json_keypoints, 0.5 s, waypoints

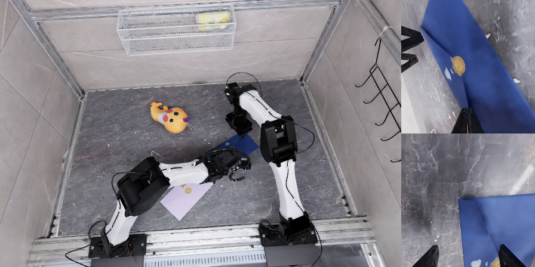R 432 -182 37, -7 -3 -100, -88 -47 8, 63. L 317 -104 41, 65 -25 -72, -72 12 -68, 0. Camera -116 1 958, 51 -2 -86, -6 -100 -2
{"right": {"points": [441.1, -178.0, 156.9, 468.8, -162.3, 34.1, 396.2, -201.0, 40.5]}, "left": {"points": [239.1, -75.0, 127.9, 309.3, -103.2, 34.3, 323.7, -105.7, 48.0]}}

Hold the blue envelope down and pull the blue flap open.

{"right": {"points": [432.2, -179.9, 152.7, 458.5, -164.0, 29.7, 387.7, -204.1, 36.5]}, "left": {"points": [235.7, -86.2, 120.0, 304.6, -116.4, 26.0, 319.1, -119.0, 39.5]}}
